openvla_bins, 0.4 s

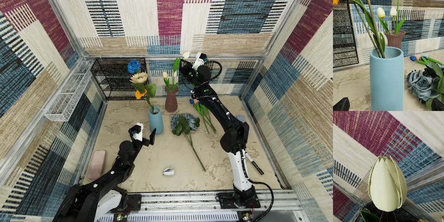R 82 -279 785, -46 -80 37, 48 12 87, 1. L -109 93 781, 38 -72 58, 93 29 -25, 90. Camera 870, -2 -62 -78

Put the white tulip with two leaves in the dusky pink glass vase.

125 152 184 111 130 125 0 128 128 128 128 128 128 255
